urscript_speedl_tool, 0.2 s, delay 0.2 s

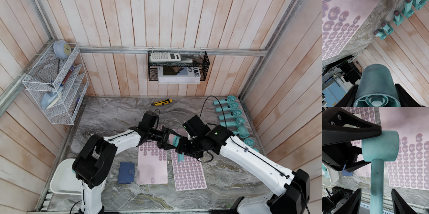R 116 707 337, -35 91 20, 92 37 -8, 52. L 101 748 409, 94 33 -11, 30 -62 72, 54. Camera 896, 2 76 64, 100 -3 0

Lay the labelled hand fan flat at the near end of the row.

speedl(in_tool([0.001, 0.001, 0.023, -0.02, -0.02, 0.01]), a=5) # right
rq_move(115) # right
speedl(in_tool([0.000, 0.000, 0.000, 0.00, 0.00, 0.00]), a=5) # left
rq_move(222) # left
